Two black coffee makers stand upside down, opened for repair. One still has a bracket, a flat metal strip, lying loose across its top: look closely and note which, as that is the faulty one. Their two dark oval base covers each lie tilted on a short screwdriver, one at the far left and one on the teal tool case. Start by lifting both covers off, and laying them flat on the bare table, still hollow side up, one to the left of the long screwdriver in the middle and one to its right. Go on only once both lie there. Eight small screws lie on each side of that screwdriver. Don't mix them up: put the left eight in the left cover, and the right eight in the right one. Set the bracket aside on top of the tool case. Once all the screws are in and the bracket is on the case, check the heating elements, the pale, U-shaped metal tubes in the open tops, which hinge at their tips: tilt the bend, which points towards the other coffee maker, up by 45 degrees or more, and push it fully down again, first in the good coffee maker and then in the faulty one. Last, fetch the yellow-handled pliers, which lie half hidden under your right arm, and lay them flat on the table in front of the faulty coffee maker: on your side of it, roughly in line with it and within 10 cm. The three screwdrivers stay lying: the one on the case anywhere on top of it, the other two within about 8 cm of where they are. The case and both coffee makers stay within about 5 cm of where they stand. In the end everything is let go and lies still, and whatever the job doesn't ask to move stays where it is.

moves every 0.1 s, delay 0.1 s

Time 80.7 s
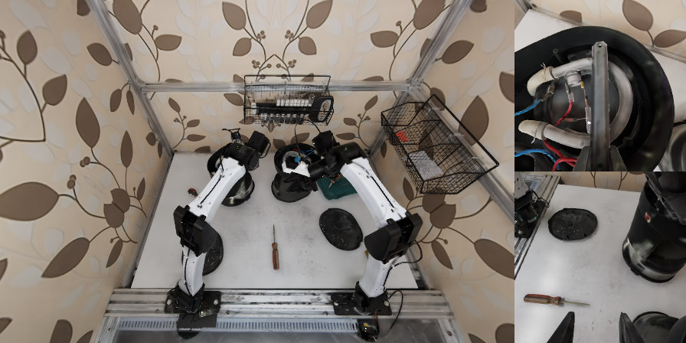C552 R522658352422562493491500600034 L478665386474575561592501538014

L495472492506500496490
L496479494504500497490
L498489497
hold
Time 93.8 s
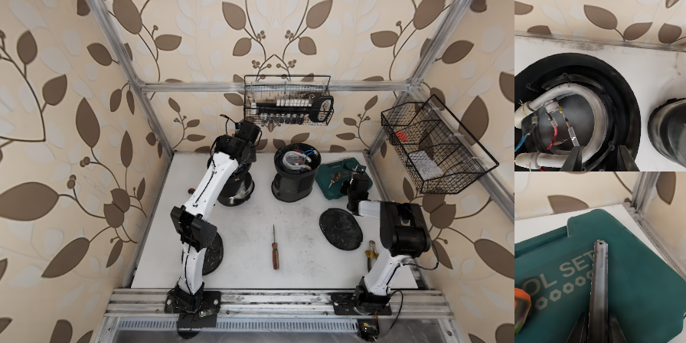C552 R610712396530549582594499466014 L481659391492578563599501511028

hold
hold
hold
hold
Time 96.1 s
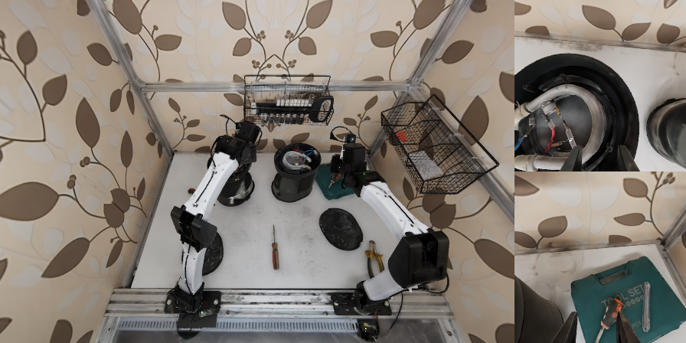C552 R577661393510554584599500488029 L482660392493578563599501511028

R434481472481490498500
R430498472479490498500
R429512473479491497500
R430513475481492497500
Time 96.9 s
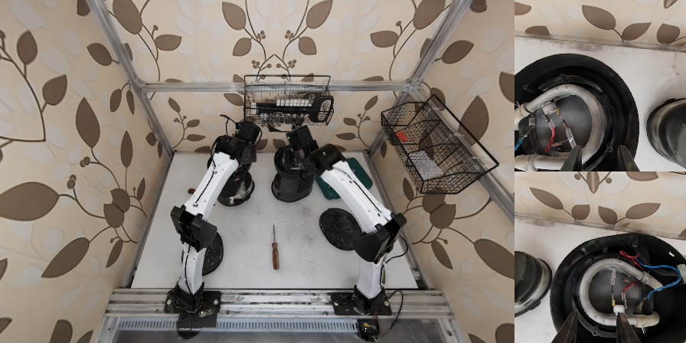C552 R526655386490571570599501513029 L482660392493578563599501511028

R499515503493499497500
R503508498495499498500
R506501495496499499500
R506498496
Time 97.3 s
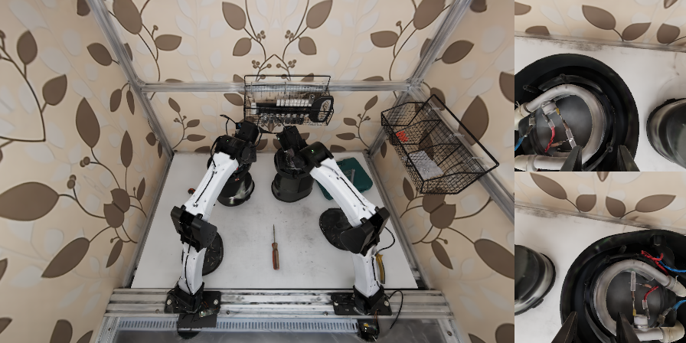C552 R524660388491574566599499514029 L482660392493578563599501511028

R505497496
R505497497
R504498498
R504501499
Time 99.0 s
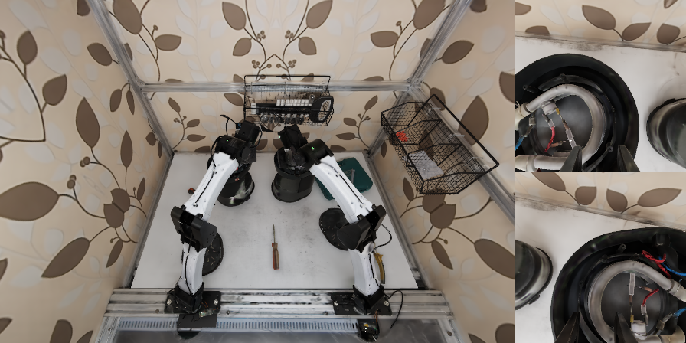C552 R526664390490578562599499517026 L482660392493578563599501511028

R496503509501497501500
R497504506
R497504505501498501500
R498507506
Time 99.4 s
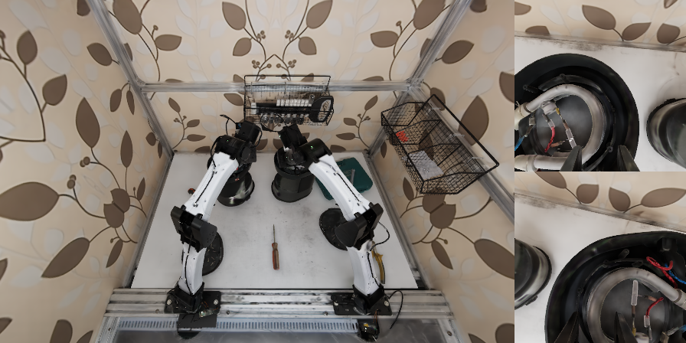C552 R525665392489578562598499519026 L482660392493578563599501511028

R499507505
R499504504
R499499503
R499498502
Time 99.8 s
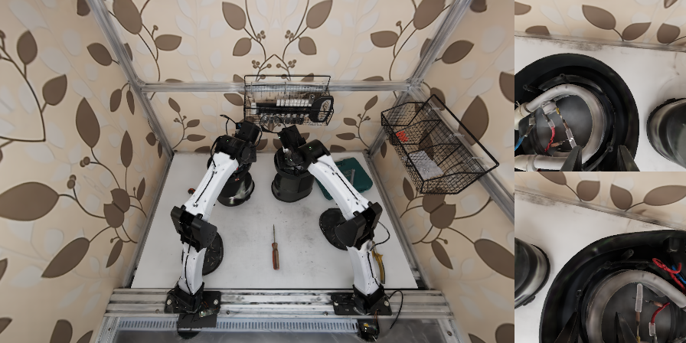C552 R525667393489578561598498520026 L482660392493578563599501511028

R500498502
R500498501
R500495501
R500493500
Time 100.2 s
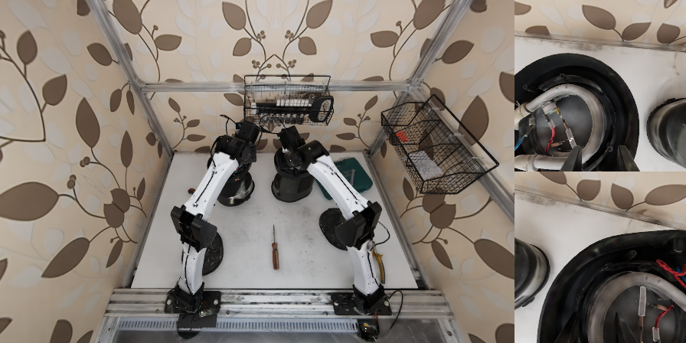C552 R525669393489579561598498520026 L482660392493578563599501511028

R501492500
R501493499
R501493499
R501494498
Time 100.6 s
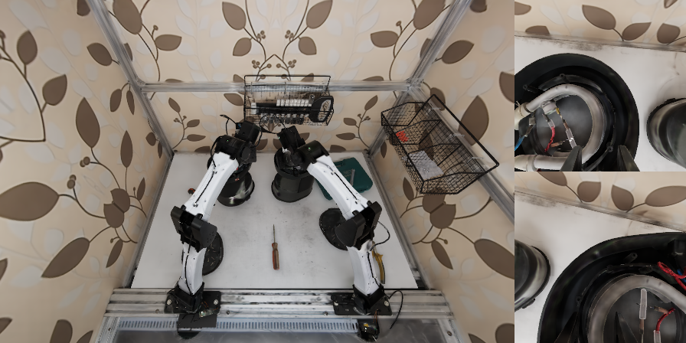C552 R525668393489578561598499520026 L482660392493578563599501511028

R501494498
R501495499
hold
hold
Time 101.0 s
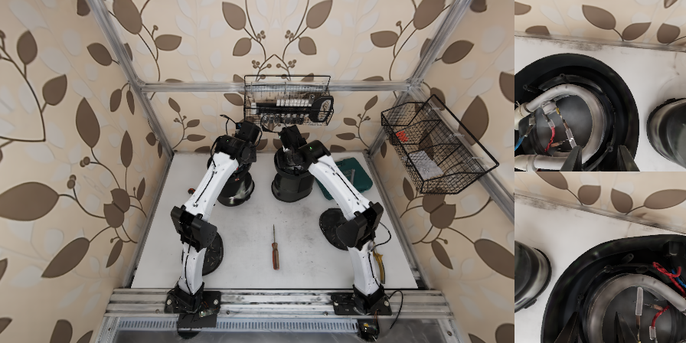C552 R525666393488577562598499520026 L482660392493578563599501511028

hold
R500501500499499500474
R500501500499499500474
R500501500499499500486
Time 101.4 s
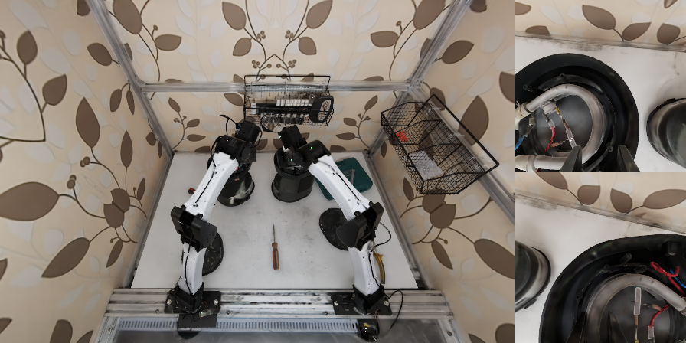C552 R525666393488577562598499520014 L482660392493578563599501511028

R498501499500499500486
R498501499500499500486
R500496499501499508490
R502491499502499516490
R503486499503499524490
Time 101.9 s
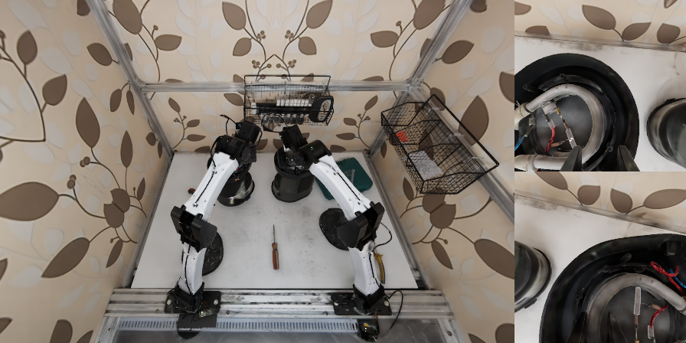C552 R525666392484576562598503521014 L482660392493578563599501511028

R505483501503500528490
R505482503503502530490
R505483504503502531490
R506483504503502531490
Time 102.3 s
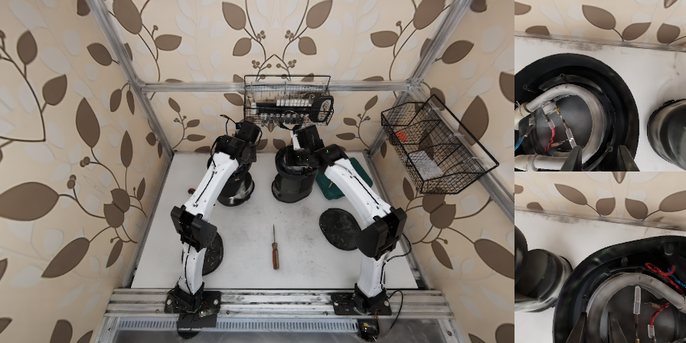C552 R528660391464568564593528523014 L482660392493578563599501511028

R508484504503502531490
R510485505503503530490
R511486505503503530490
R512488506503503529490
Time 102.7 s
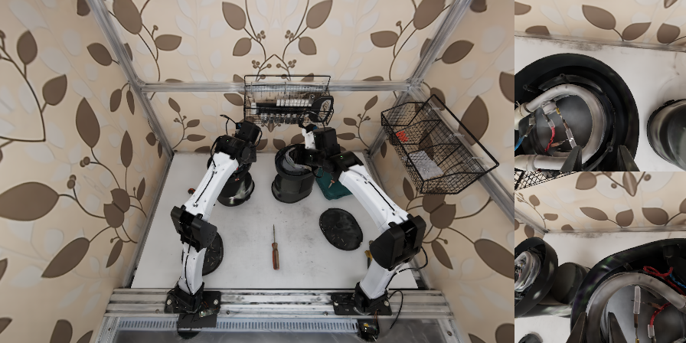C552 R531655390446553565581553524014 L482660391493578563599501511028

R512490506503503526490
R510493506503503522490
R507496506502503515490
R507497505502502513490
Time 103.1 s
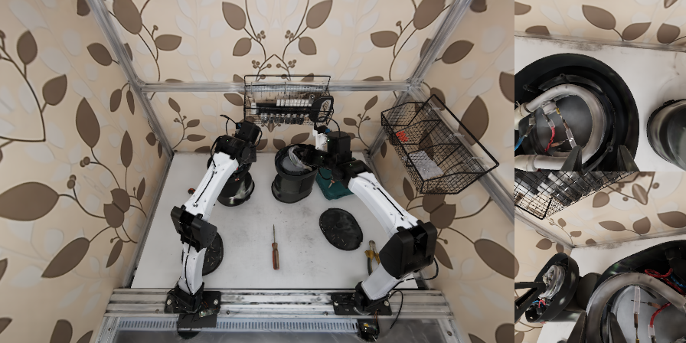C552 R534652390436539566568570524014 L482660391493578563599501511028

R508497505502502513490
R510497503503502514490
R510497503503502515490
R508498503503502511490
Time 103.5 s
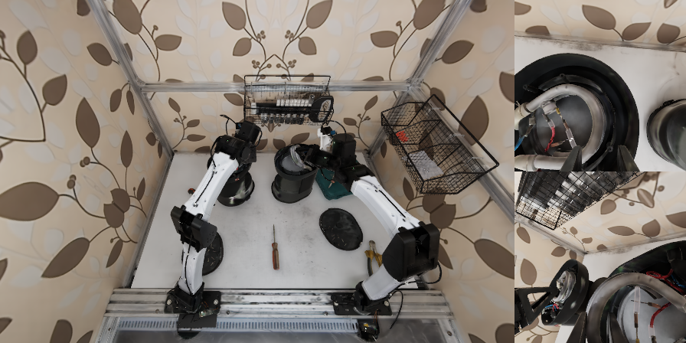C552 R536651390432530567558578524014 L482660391493578563599501511028

R505500504502502507490
R503501504502502503490
R502502504
R502502504
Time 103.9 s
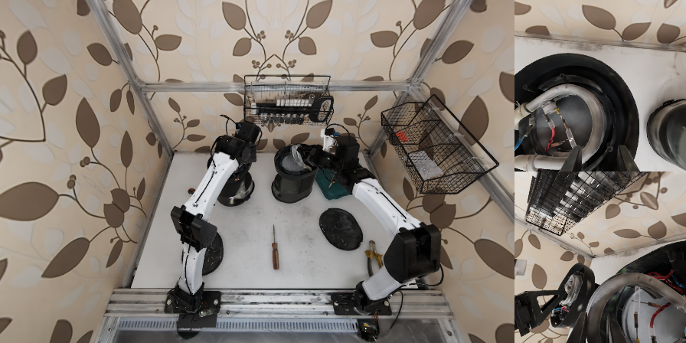C552 R537651391431527567554581524014 L482660391493578563599501511028

R502502504
R502502503
R502502502
R501502502
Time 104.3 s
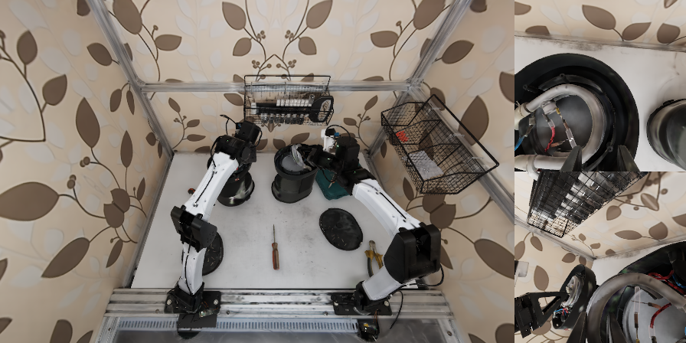C552 R537650391431525568553582524014 L482660391493578563599501511028

R501502502
R501502502
R501502502
R501502502
R501502502
R501502502
R501502502
R501502502
R501502502
R499503502500500495490 L500501501
R496504502500500491490 L500501502
R492506503499500484490 L500502504
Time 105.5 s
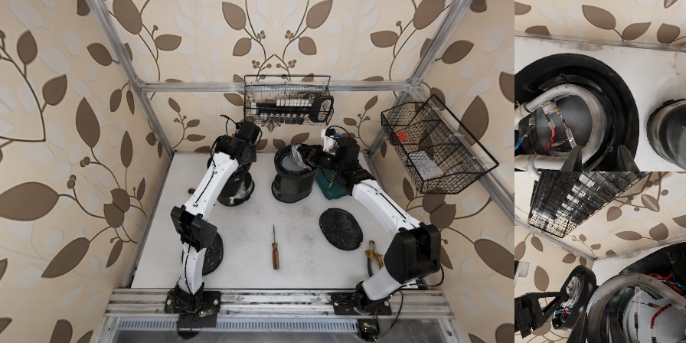C552 R537651391432525568554580524014 L482660391493578563599501511028

R489508504497500479490 L499503506499500500500
R489511505497501475490 L500505507
R490512504497502474490 L499507509498501500500
R490514504496502473490 L498512511497501501500
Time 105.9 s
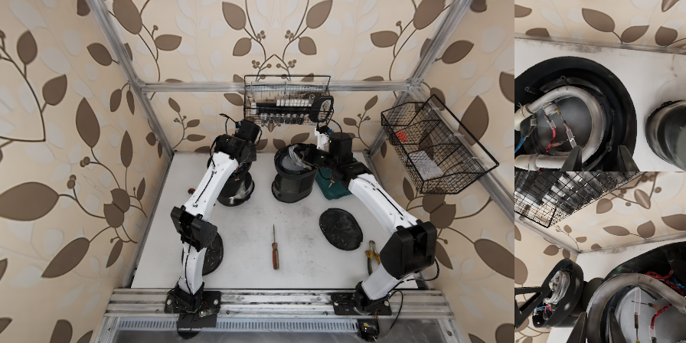C552 R533653392438541567570567524014 L482658392494577563599500510028

R491514504496502474490 L498515512497501501500
R492514504496502474490 L498515511497501501500
R493515502496502474490 L499514510497501501500
R494516502496502475490 L499514511497501500500
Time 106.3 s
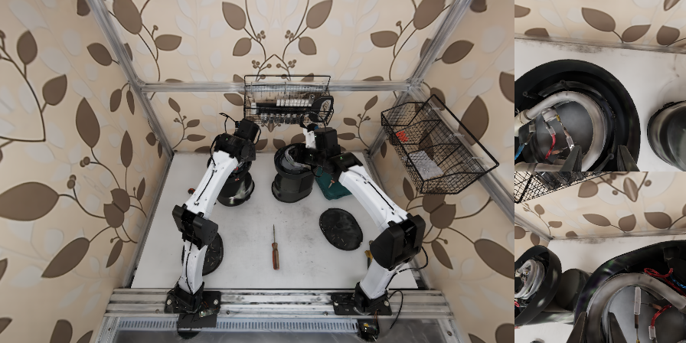C552 R528658393454559566587543523014 L481660394494578562600500510028

R495516502495502475490 L499515512497501500500
R496517501495502476490 L498516510497501500500
R498516501495503477490 L498514509
R500513499496503483490 L499513508
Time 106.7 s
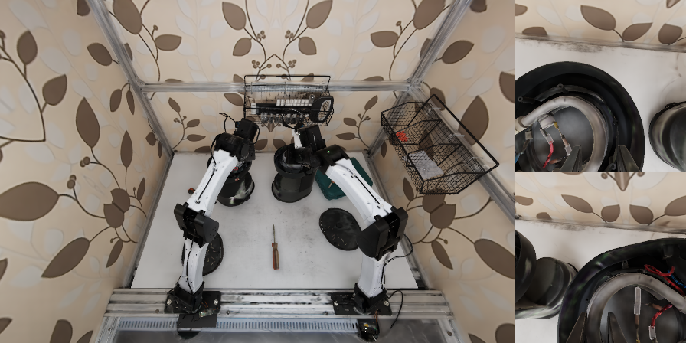C552 R526662393468570564595522523014 L480662395494579561600500509028

R501511499497503486490 L500514508
R501509498497503488490 L500515508
R499509498496503489490 L500513508
R500508499496504491490 L500511508
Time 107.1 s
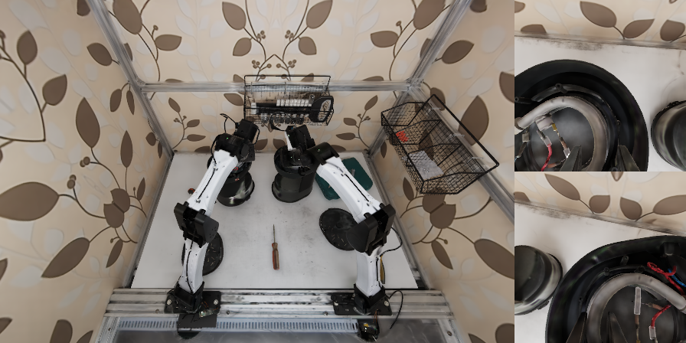C552 R525665393480575563597507524014 L480664396494580560600501509028

R501508499496504491490 L500508508
R501508498497504491490 L500507507
R502506497497504494490 L500505506
R505506497497505495490 L499503506
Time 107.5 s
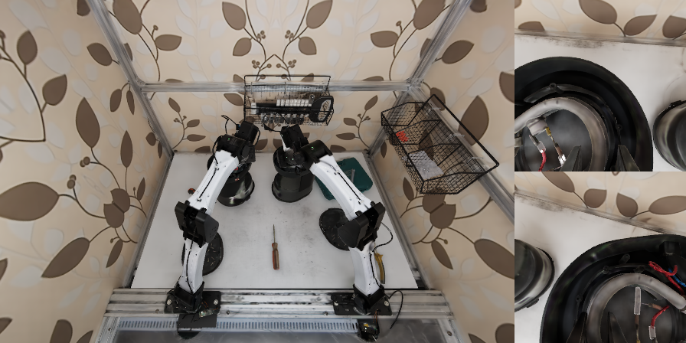C552 R524666394485576563597499525014 L481667396493580559600502509028

R507506498497506497490 L499499506
R506506497497505498490 L499499505
R505506496497505499490 L499499505
R505506496496505499490 L499499504
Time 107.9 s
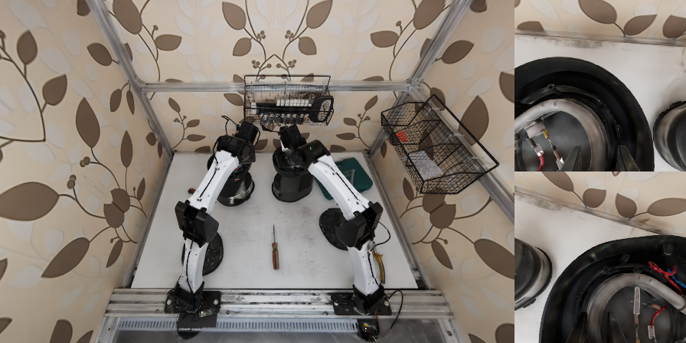C552 R524666394486576563597497525014 L481667397494580560600501509028

R505506496496505499490 L499500502
R504506496496505500490
R503506495497503500490
R502507496497502500490
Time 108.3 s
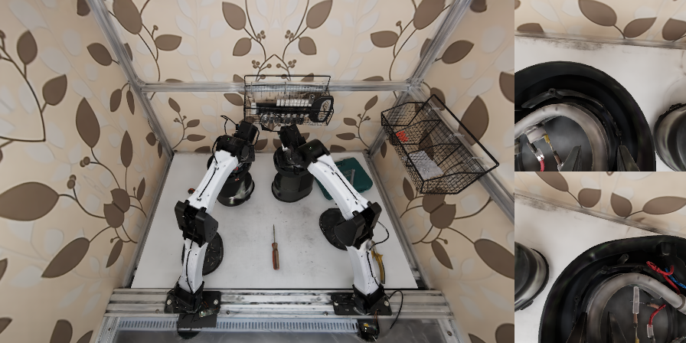C552 R525666394489577563598496521013 L480667397494580560600501509028

R502506496497501500490
R501506495497501500490
R501506496497501500490
R501506496497500500490
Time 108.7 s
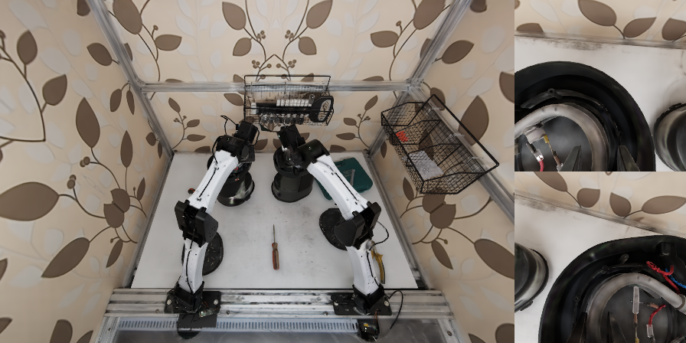C552 R524666394490576564598496521013 L480667397494580560600501509028

R501506496497500500490
R501506496497500500490
R501506496497500500490
R501506496497500500490
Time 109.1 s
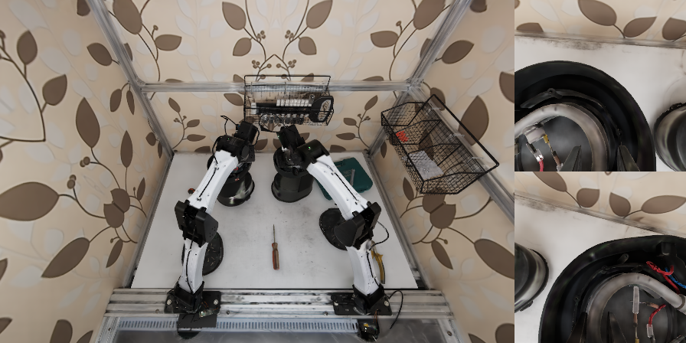C552 R524666394490576564598496520013 L480667397494580560600501509028

R500505497
R500504498
R500504498
R500504498
R500504498
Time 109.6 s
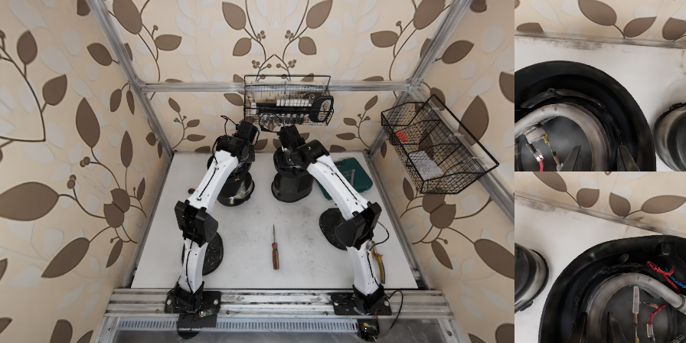C552 R525666394490576564598496520013 L480667397494580560600501509028

R500504498
R500504498
R500504498
R499504498
R500504498
R500504498
R499504498498499500514 L500499500499500500472
R499504498498499500513 L500499500499500500472
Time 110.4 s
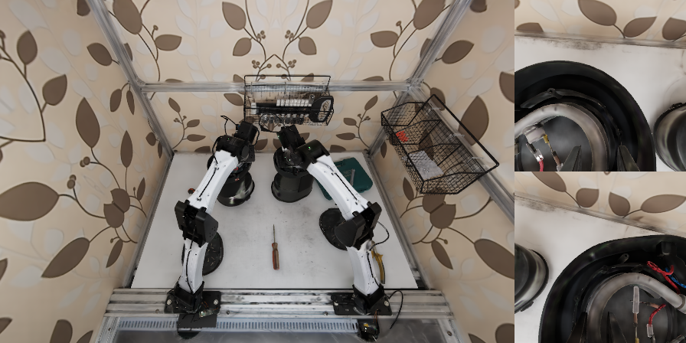C552 R525666393490577563598497520014 L480667397493580560600501509015

R500503499498499500511 L502499500499500500486
R495491507505499502500 L504500501500501500486
R496489506505499502500 L503500503501500500486
R496490505504499502500 L502501503
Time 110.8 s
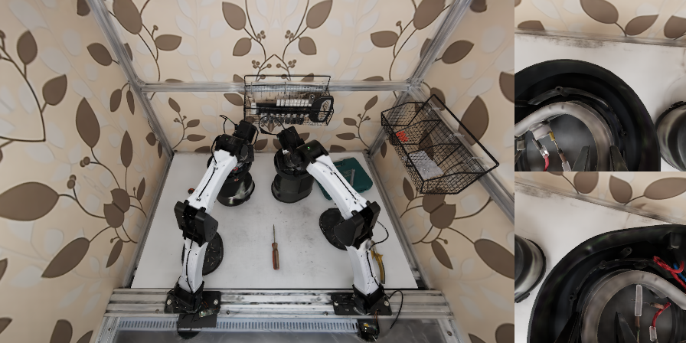C552 R526670392492581559598496520026 L479667397494580559600501509015

R497488504505499502500 L501495503504500493490
R497485503505499502500 L499490502507500485490
R498482502506499502500 L499485501510500478490
R498480501506499503500 L497481502512500473490
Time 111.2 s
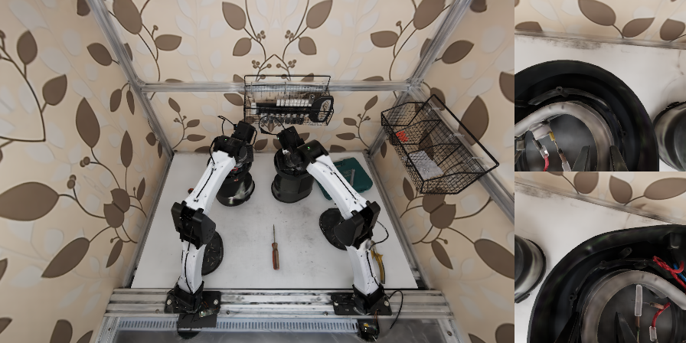C552 R526670392491581559598496520026 L479665396501578562599493508015

R499477501507499503500 L497481502512499471490
R499474500507499504500 L496481502513499471490
R500472500508499504500 L494482502513499471490
R500469499508499504500 L493483502513499471490
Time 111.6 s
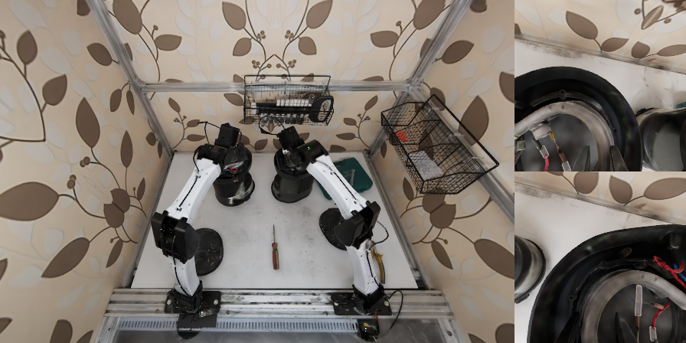C552 R526670392491581559598496520026 L477659394520568571594466506015

R500466498509499504500 L493484503512500471490
R501463498509499505500 L492486502512500471490
R501461497510499505500 L492488501512500473490
R501460497510499505500 L493490500511501477490
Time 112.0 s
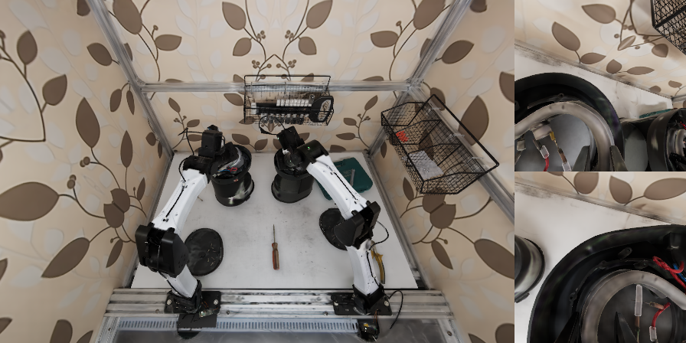C552 R526670392491580559598496520026 L473655394535552578580441503015

R502459496510499505500 L495492500510501481490
R502460497510500505500 L498495501507502487490
R501460497510500505500 L497497499507502489490
R501461498510500505500 L497497498507502489490
